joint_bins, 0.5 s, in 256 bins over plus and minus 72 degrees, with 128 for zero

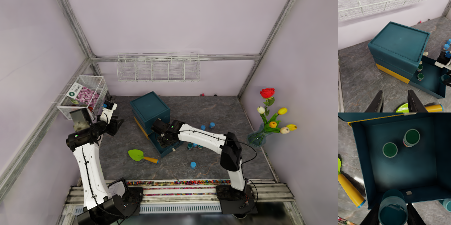R joints 60 117 104 -61 11 30, 257 75 130, 28 14 -95, 45 -89 0, 32. L joints 26 59 73 -57 45 34, 281 306 331, 75 -42 -51, -48 -88 1, 34. Camera -126 70 891, 62 -2 -78, -2 -100 1

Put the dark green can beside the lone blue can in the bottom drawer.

128 135 124 137 127 126 74 128 128 128 128 128 128 97
